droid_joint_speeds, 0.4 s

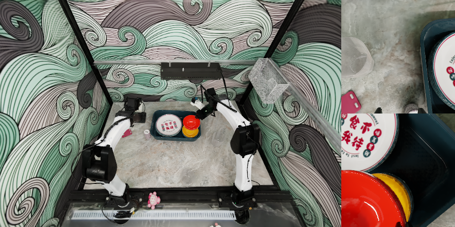R joints 14 124 117 -64 -21 -25, 462 -124 154, 21 42 -88, 69 -70 -17, 5. L joints -8 94 78 -35 -2 0, 437 246 183, 62 -7 -78, -12 -99 -1, 35. Camera -125 53 884, 65 0 -76, 0 -100 0

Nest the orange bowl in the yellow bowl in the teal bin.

[0.00, 0.00, 0.00, 0.00, 0.00, 0.00, 1.00, 0.34, 0.13, 0.10, 0.04, 0.27, 0.19, 0.61]
